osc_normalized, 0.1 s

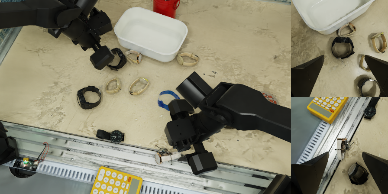R 94 -109 83, -21 39 -90, 89 46 -1, 69. L 352 162 93, 30 -31 -90, -74 -68 -1, 86. Camera -102 -64 710, 45 9 -89, 19 -98 0

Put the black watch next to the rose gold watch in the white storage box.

[0.000, 0.000, 0.000, 0.000, 0.000, 0.000, -0.62, 0.028, -0.019, -0.059, 0.000, 0.000, 0.000, -1.00]
